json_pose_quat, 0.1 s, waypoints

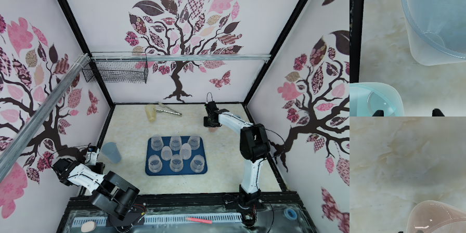R 468 -200 79, 45 -8 -89, -9 -99 4, 9. L 171 466 108, 56 -1 -83, -2 -100 -1, 41. Camera -132 69 878, 64 -2 -76, -3 -100 1
{"right": {"position": [0.468, -0.200, 0.079], "rotation": [0.031, 0.972, -0.040, 0.231], "gripper": 0.009}, "left": {"position": [0.171, 0.466, 0.108], "rotation": [0.000, 0.956, -0.011, 0.293], "gripper": 0.041}}

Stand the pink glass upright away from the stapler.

{"right": {"position": [0.467, -0.200, 0.071], "rotation": [0.028, 0.974, -0.035, 0.224], "gripper": 0.000}, "left": {"position": [0.176, 0.475, 0.103], "rotation": [-0.018, 0.957, -0.010, 0.290], "gripper": 0.040}}
